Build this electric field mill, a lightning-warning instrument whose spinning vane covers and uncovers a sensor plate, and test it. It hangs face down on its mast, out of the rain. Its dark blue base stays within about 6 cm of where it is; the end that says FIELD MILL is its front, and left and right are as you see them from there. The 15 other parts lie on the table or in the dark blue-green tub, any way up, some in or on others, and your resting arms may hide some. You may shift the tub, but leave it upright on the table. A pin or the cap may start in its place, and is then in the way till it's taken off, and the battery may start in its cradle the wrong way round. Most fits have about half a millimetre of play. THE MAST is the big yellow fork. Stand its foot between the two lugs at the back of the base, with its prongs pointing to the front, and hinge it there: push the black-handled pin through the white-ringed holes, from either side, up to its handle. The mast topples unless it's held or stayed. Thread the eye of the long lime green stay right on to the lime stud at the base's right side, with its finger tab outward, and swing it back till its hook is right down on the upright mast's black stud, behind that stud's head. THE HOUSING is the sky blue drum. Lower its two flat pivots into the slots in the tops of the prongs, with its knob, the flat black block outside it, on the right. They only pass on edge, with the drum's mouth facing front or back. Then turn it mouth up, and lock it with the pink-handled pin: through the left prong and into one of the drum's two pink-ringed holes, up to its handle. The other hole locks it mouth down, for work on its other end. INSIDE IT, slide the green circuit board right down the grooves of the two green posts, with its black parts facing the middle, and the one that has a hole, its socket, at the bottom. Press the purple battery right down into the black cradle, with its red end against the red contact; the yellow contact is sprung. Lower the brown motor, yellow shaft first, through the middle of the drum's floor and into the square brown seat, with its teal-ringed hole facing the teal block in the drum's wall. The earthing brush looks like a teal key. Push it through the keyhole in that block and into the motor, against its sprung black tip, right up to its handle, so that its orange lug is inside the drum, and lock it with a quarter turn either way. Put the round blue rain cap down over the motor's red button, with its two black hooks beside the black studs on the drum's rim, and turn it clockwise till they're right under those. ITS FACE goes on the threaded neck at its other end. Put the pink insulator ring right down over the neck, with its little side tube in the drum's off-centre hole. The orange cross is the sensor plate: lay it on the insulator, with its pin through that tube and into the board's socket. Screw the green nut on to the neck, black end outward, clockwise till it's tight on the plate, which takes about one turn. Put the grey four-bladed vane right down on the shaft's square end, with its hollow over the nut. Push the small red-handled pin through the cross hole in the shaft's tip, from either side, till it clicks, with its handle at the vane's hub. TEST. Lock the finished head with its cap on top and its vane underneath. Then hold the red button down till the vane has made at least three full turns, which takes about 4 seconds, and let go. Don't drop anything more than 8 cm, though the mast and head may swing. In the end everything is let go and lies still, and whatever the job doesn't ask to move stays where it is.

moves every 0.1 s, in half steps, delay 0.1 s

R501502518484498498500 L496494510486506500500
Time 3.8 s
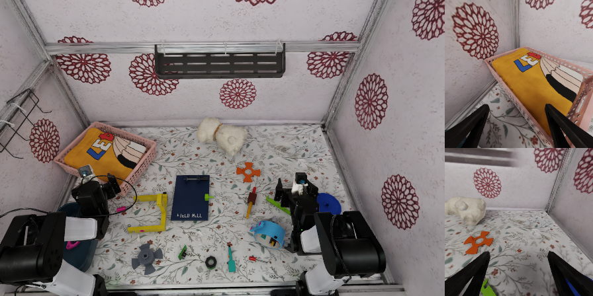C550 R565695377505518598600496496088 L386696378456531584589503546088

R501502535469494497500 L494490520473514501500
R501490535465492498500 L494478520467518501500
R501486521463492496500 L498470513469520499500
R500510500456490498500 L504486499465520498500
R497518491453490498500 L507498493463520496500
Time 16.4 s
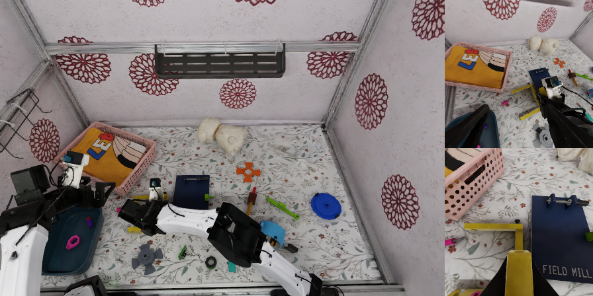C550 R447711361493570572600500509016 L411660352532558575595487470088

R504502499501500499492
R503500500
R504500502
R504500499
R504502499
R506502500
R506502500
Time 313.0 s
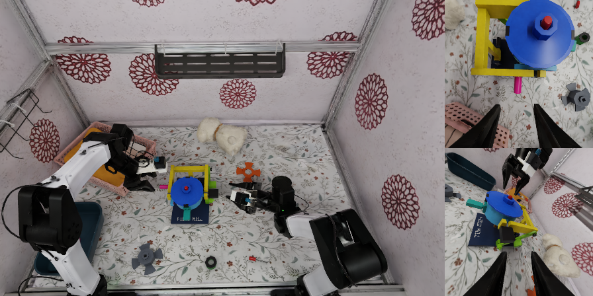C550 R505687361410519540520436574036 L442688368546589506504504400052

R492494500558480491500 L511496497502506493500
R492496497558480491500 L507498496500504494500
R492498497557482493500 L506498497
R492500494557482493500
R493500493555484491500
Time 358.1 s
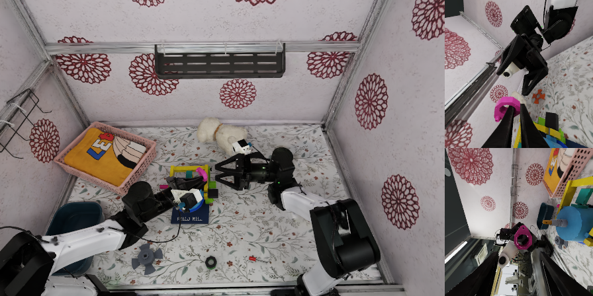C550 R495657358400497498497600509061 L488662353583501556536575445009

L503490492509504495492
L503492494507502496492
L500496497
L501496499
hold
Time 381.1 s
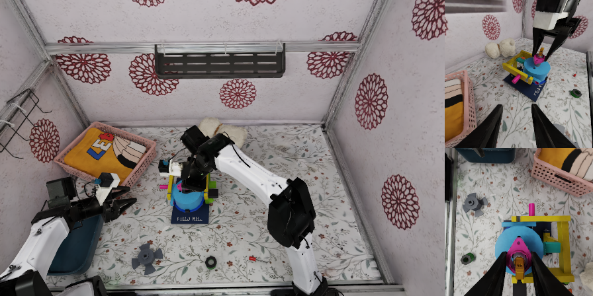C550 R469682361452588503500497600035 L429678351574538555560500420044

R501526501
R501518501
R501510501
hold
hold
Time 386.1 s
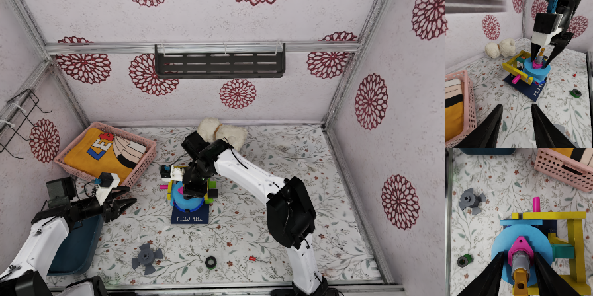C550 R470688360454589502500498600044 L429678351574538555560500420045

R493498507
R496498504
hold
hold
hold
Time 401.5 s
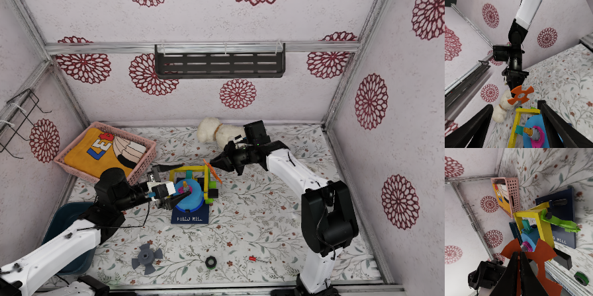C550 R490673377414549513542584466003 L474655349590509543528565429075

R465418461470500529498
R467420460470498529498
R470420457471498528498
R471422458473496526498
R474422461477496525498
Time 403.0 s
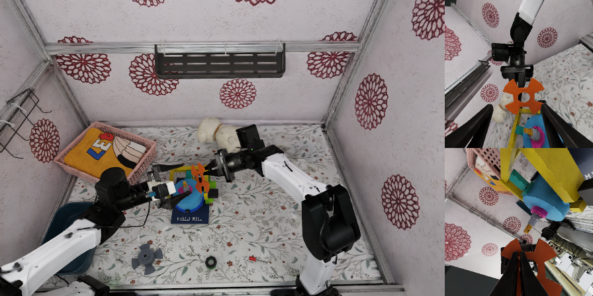C550 R482667363407535493528558423003 L475656350590510543528565429075

R492442491517494514498
R492442491518494513498
R492442491518494513498
R493448493517496512498
R494462497513498507498
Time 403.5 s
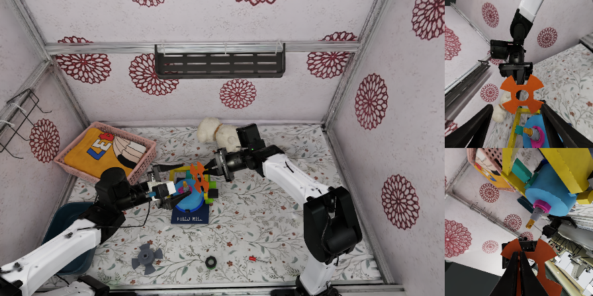C550 R482662362405532492527562426003 L475656350590510543527564429075

R497478503507498504498
R497492506
R497498506
R500502506
R498506504
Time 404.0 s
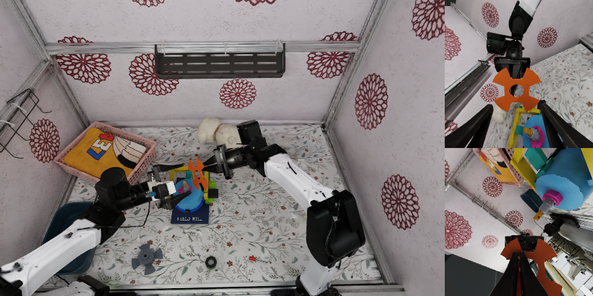C550 R481658362405529493526565429003 L475656350590510543527564429075

R498508504
R500508503
R500510503
R500512503
R500510503
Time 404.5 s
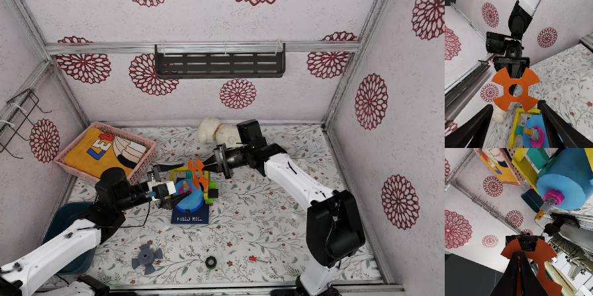C550 R481658362405529493526565429003 L475656350590510543527564429075

R501508501
R501504501
hold
hold
L514502506
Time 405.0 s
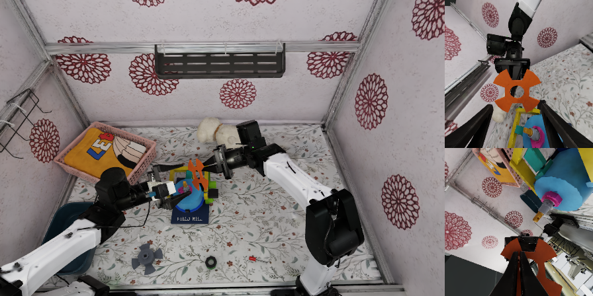C550 R481659362405530492526564428003 L475656350590510543527564429075

L525502512500498500500
L525500515
L521494519501494499500
L517490520503492497500
L515488519503494497500
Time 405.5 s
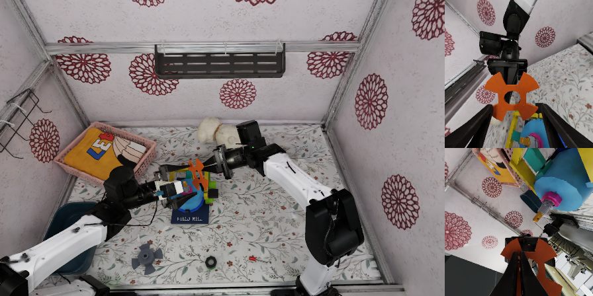C550 R481659362405530492526564428003 L480657351590512542525564427075

L508492514503494497500
L505490514503494497500
L510490513504494496500
L510490513503496497500
L510492513502496496500
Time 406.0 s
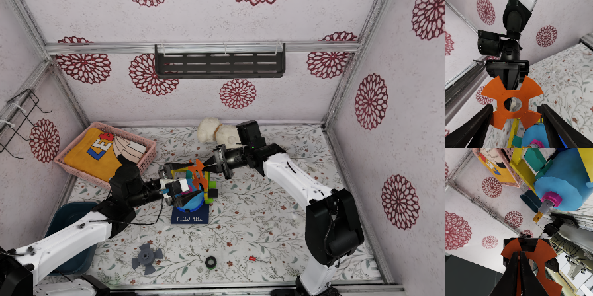C550 R481659362405530492526564428003 L483658352590512542525564427075

L508490514502496496500
L505492511502496496500
L503490509503496497500
L498490507504496496500
L498490507503496497500
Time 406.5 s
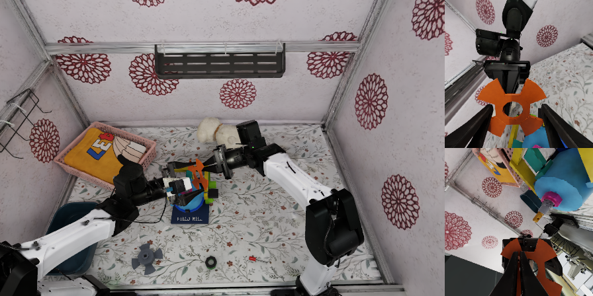C550 R481659362405530492526564428003 L484658353590512542526564427075

L498490507503496497500
L497492506
L498494504
L500494503
hold
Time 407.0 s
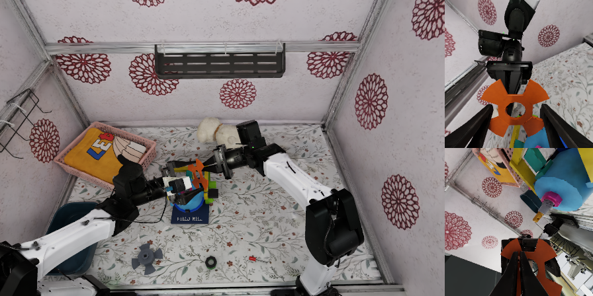C550 R481659362405530492526564428003 L484657354589511544527564429075

hold
hold
hold
L500498500501500499463
L500496500500498497463
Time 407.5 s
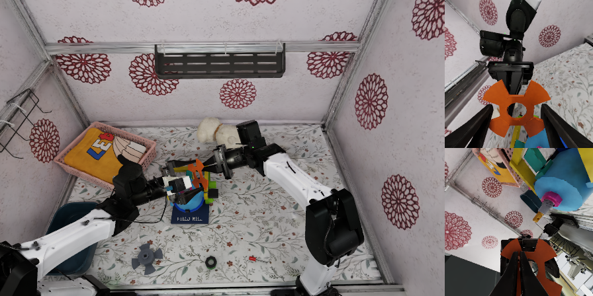C550 R481659362405530492526564428003 L484657354589511544528564429059

L500498500500498497479
L500498500499500499490
L500498500500500500490
L500498500500500500490
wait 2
R500500500500500500515
R500500500500500500515
R500500500500500500512
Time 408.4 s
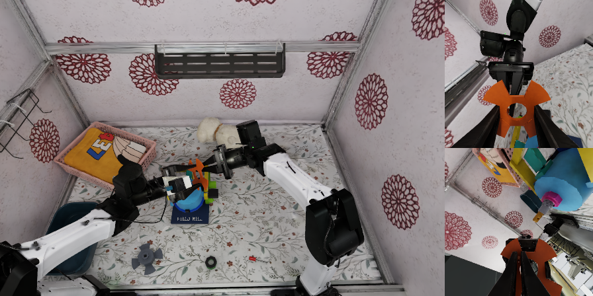C550 R481659362405530492526564428016 L484656354589510544528564428049

hold
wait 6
R523496500
R544492502
R568482496499500496528
R582472488499500496528
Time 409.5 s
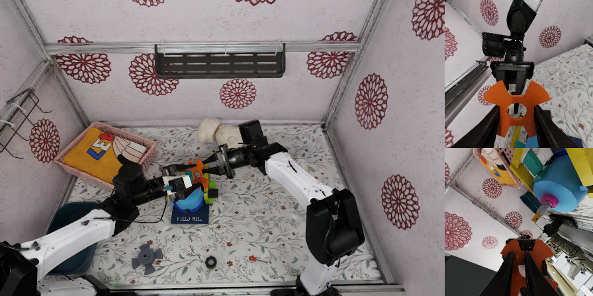C550 R486659364405531494526564428029 L484656354589510544528564429049

R571470476499498496515
R562464446502496493500
R555456422505496487500
R553446413507498487500
R554448409512500480500
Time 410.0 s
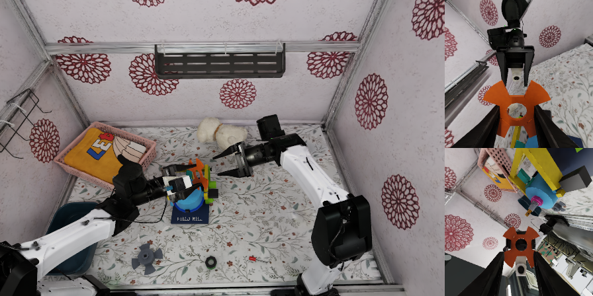C550 R498654359407537496529564429044 L484656354589510544528564429049

R558462411513504476500
R553478419509504475500
R541498424513506468500 L504492513486496503490
R530516430518506458500 L509484524473492507490
R510540446521508452500 L511478534462486509490
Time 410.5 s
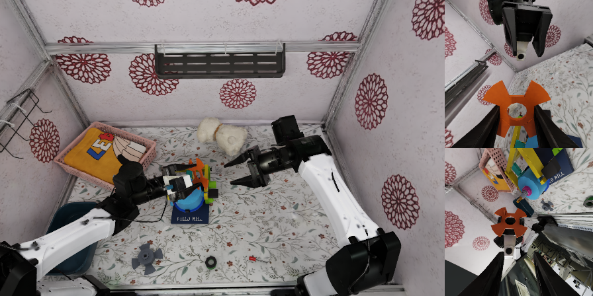C550 R506647347414551504537567436044 L484653355589512545528563428049

R492560460521508452500 L511494537449482513490
R482578484519514454500 L508530531439480517490
R476580507524520458500 L504556530432478521490
R470566515532526464500 L500570523432476524490
R467550518540530470500 L497572520433474525490
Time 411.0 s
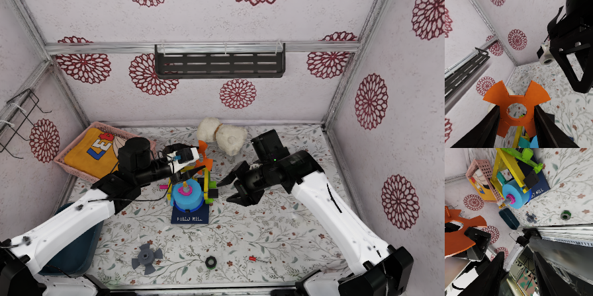C550 R500660340431571512555563445044 L486647363581529550534546418049

R466530516544534480500 L490570513436474526490
R466516519548538487500 L486568508437472524490
R466504516550542497500 L483566502440472524490
R466496513548542504500 L482564498443472524490
R470482506546544514500 L479560492446472527490
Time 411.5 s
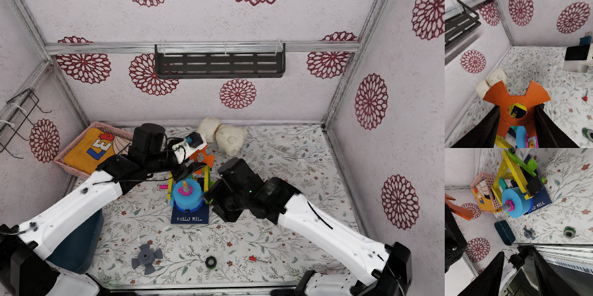C550 R489666336442572537558569457044 L485652367568555549543524413049

R473472501546544522500 L476556490447472526490
R478462491543544531500 L472554482449470527490
R482454487542544538500 L468554478448470530490
R479446484536540546500 L464552474450470531490
R474440481533536554500 L462550472453470532490
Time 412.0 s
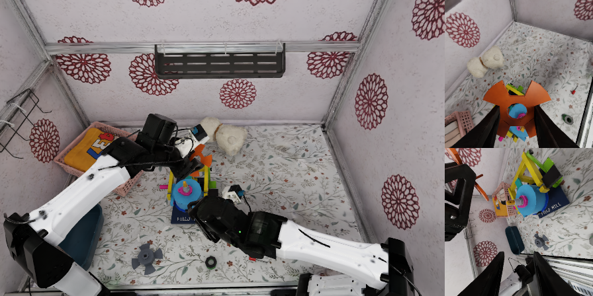C550 R480664329441553561543584468044 L482654367551574543555510417049

R460460496527532549500 L461548471458472532490
R449484513522530543500 L462546470463474530490
R450500526515526533500 L468544475468478525490
R453524534512524524500 L469548477470478523490
R455530537512520521500 L471552475473480523490
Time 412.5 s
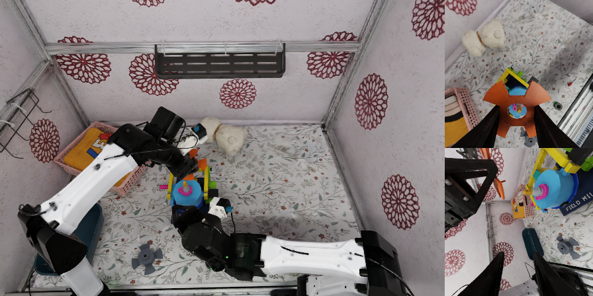C550 R469663329440534573523594475044 L477657364535587536565505424049

R457534542511520520500 L475552477474482522490
R462546542511518514500 L481554480478484521490
R471546539508516511500 L483550486483486517490
R479542536508514509500 L489546488486488514490
R489536532507512507500 L490544490487490512490
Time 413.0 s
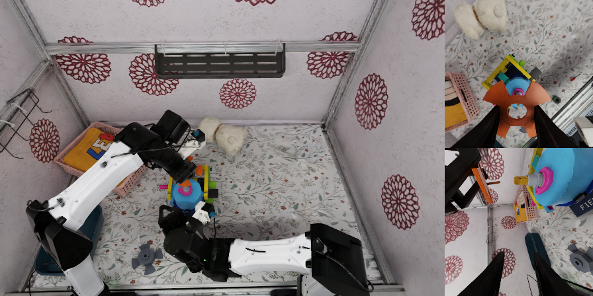C550 R458673334443527578516596478044 L474661362525592531570505429049

R497530525507512504500 L490550487486494511490
R502526520506510503500 L490554487486496511490
R508526517506510500500 L490554487486496511490
R511524517504508499500 L493544490489496508490
R512526516504508496500 L495538491490496507490
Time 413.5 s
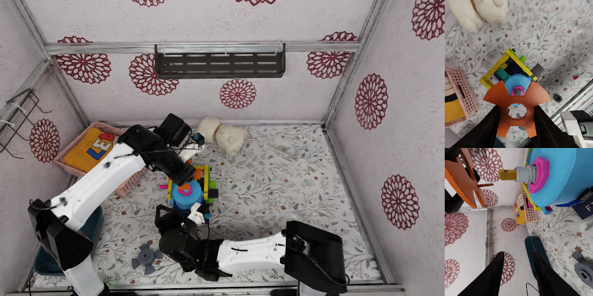C550 R455678337445525580513597479044 L473665361522593529571505430049

R514528514503508494500 L496538490490496507490
R512530513503508494500 L496538490490496507490
R512530513503508494500 L496538490491498505490
R515524513502508496500 L496534490491498505490
R517518512502508496500 L497530491491498505490
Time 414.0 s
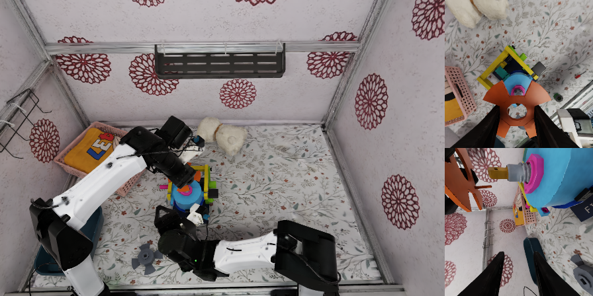C550 R454681338446525580514597479044 L473668360520594527571505430049

R518512510503506497500 L499522493493498504490
R517512509503506497500 L499522493493498504490
R517512509503506497500 L499522493493498504490
R518514507502506496500 L499522493493498504490
R517514506502506496500 L499520493494498503490
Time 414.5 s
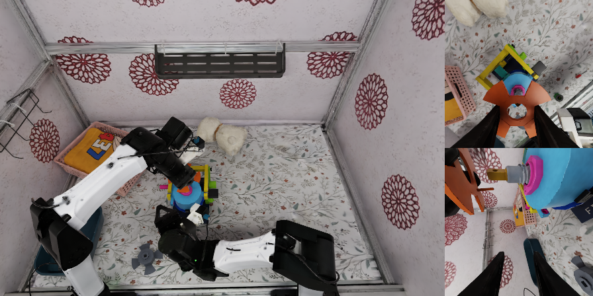C550 R455682338447524581514597480044 L473668360520594527571505430049

R511510503 L497520494494498503490
R506504503 L499514496
L500506500
hold
hold
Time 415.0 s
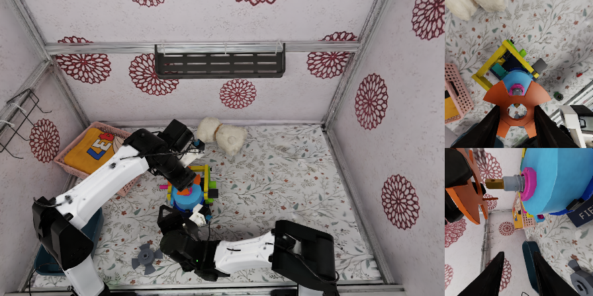C550 R457683339449524582514597480044 L472670360518595525572504431049

hold
L499506501
L497512503
L493516504
L494512506
L498510507
L501504507
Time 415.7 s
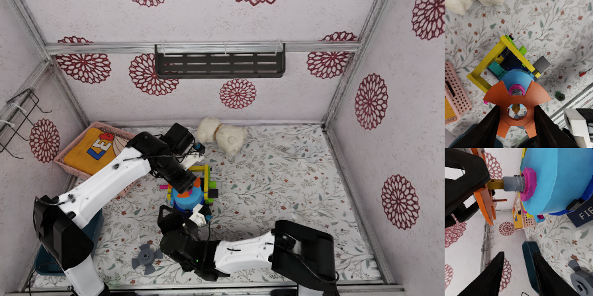C550 R457683339449524582514597480044 L472674359517596523572504431049

L500504508
L498504507
L498506507
L496508504
L496506504
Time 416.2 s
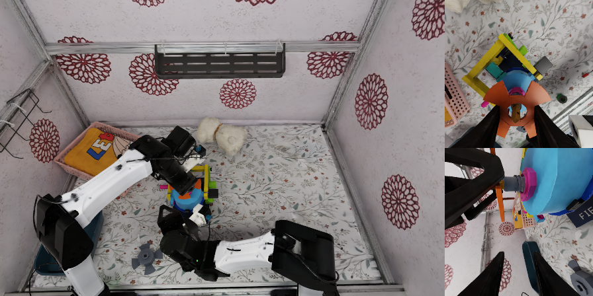C550 R457683339449524582514597480044 L473678360517596523572504431049

L496500504
L496494504
L497490506506502497490
L496490504506502497490
L496488504
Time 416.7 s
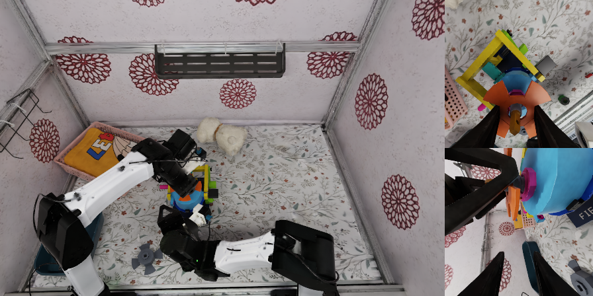C550 R457683339449524582514597480044 L473680360517596523572504431049

L494488503
L496486501
L494484500
L496484498
L496484498
L497484500
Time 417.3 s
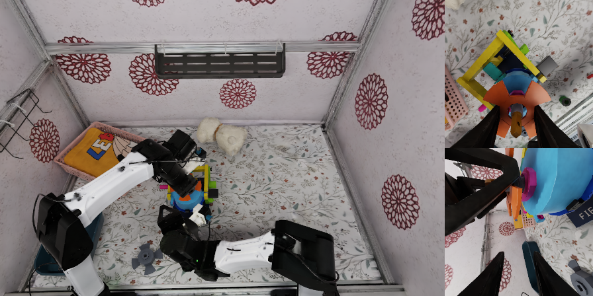C550 R457683339449525582514597480044 L472680360517596524572504431049

L499488501
L499494501
hold
hold
hold
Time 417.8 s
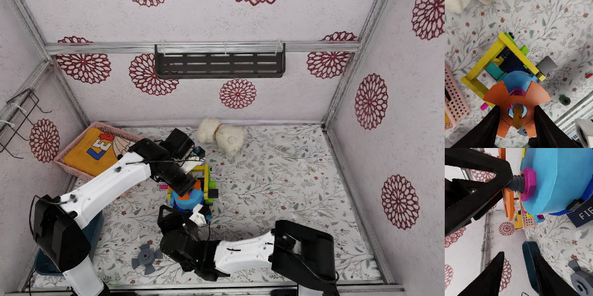C550 R457683339449525582514597480044 L472679360519595525571504430049

L504500499
L507502496
L507502496
L506502497
L504502499
L504502499
L501504499
L501504499
L501504499
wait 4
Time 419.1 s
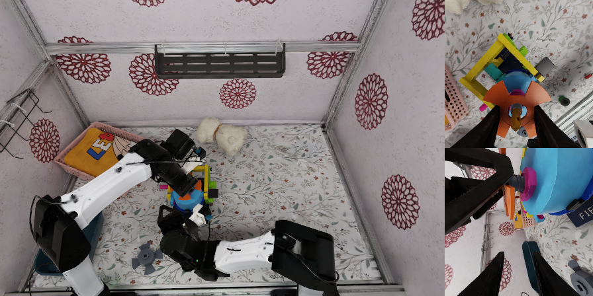C550 R457683339449525582514597480044 L473679360519595525572504430049

hold
L499502499
L499504499
L500506500
L500504500
L501504501
L501504501
L500504500
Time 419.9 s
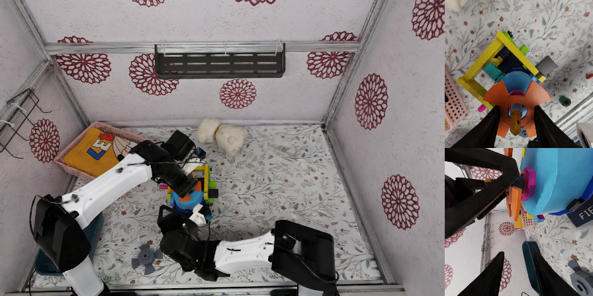C550 R457683339449525582514597480044 L472681360518595525572504430049

L500506500
L500506500
L500506500
L500506500
hold
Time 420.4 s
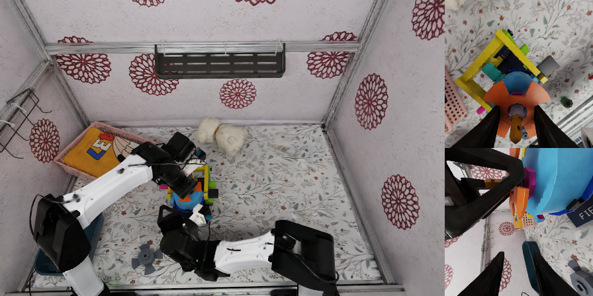C550 R457683339449525582514597480044 L472683360518595525572505430049

hold
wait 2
L500502500
L500504500
L500506500
L500508500
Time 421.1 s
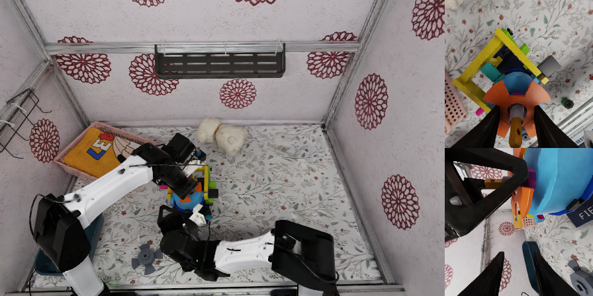C550 R457683339449525582515597480044 L472683360518595525572505430049

L500508500
L500508500
L500506500
L500506500
L500506500
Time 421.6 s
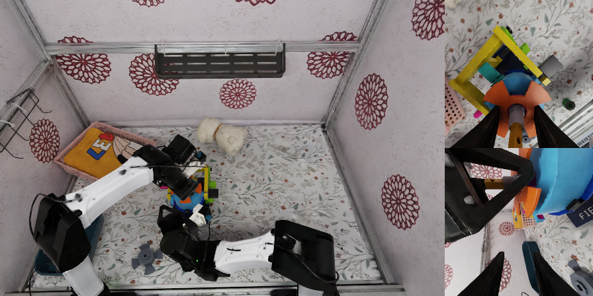C550 R457683339449525582515597480044 L472685360518595525572505430049

L500506500
L500504500
hold
hold
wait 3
L500500500500500500514
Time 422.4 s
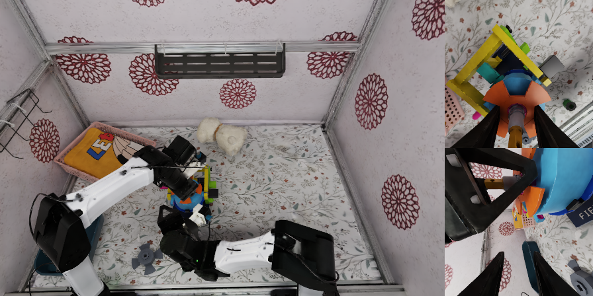C550 R457683339449525582515597480044 L472686360518595525572505430049

L500500500500500500506
hold
hold
hold
hold
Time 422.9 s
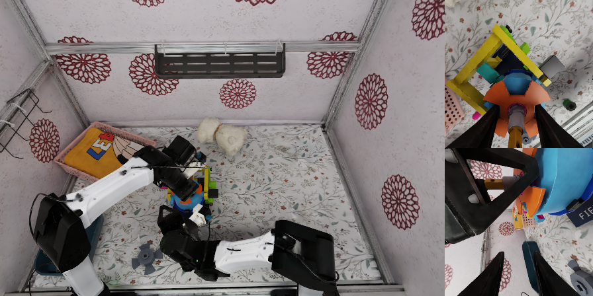C550 R457683339449525582515597480044 L472686360518595525572505430055

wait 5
R517480486502496493500
R533458474503494486500
R532454472505494487500
R542432471506494489500
R549436464506492486500
R559442463506492480500
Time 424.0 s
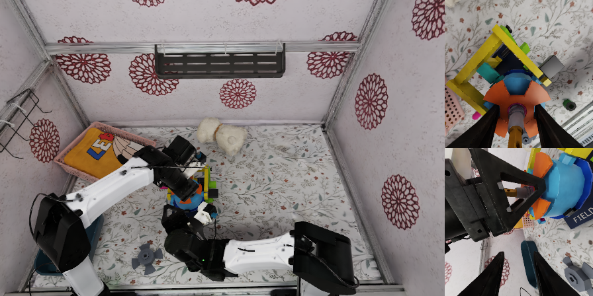C550 R463676336449528581522596482044 L472686360518595525572505430055

R569440462508492479500
R573448463508490476500
R577458465508492473500
R580464465509488472500
R583466465509484469500
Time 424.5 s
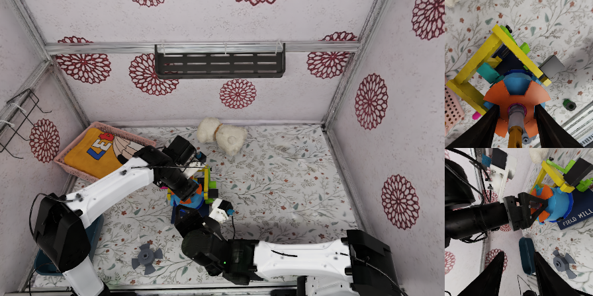C550 R476665330447530579532594487044 L472686360518595525572505430055

R577472468509482472500
R574480482511478465500
R572492494512472458500
R565508513512470452500
R557514525511470451500
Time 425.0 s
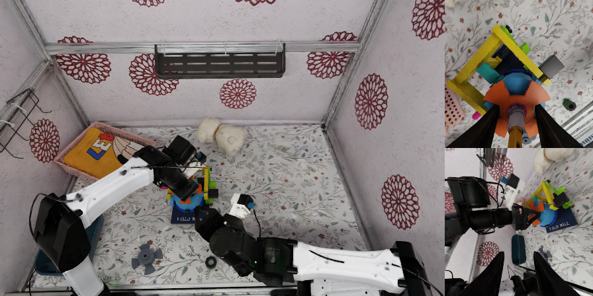C550 R491659329444535575550587497044 L472686360518595525572505430055

R546520525511466451500
R542522521511460451500
R542512515512456455500
R542504509514454459500
R542500501515450464500 L499480496
